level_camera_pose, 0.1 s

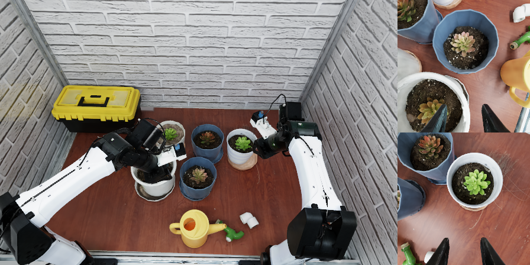R 226 677 462, -25 88 41, 87 2 49, 39. L -100 690 374, 44 88 19, 33 4 -94, 41. Camera 896, 1 79 62, 100 -1 0
R557669366475588541587502549039 L475673343544588519533504406041

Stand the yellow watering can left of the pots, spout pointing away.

R557669366475588541587502549040 L475675332545588512522502402042
